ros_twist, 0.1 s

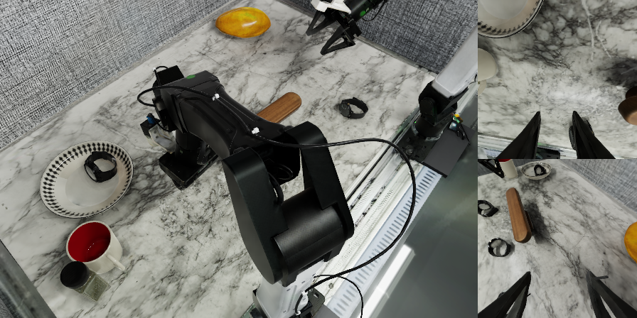R 329 -257 152, 38 66 -65, 86 -50 -1, 77. L 305 225 106, 15 10 -98, 6 -99 -9, 43. Camera -6 421 693, 37 -42 -83, -75 -66 0

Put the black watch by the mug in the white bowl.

right_twist: {linear: {x: 0.000, y: 0.000, z: 0.000}, angular: {x: 0.00, y: 0.00, z: 0.00}}
right_gripper: {position: 0.076}
left_twist: {linear: {x: -0.233, y: -0.118, z: -0.019}, angular: {x: 0.05, y: 0.27, z: 0.10}}
left_gripper: {position: 0.048}
